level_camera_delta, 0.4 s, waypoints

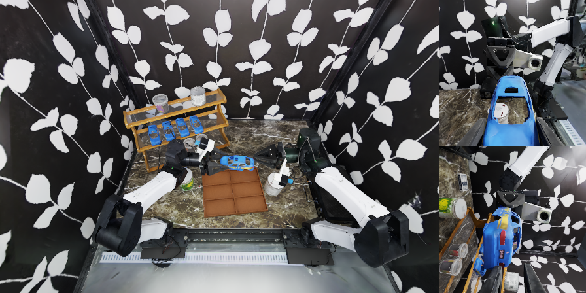R 144 552 375, -100 6 -4, -6 -100 -5, 23. L 28 568 367, 99 -4 -10, -10 -2 -99, 50. Camera 873, 1 79 61, 100 -1 0

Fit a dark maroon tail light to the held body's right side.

R511503499497499500501 L498494501504499499457
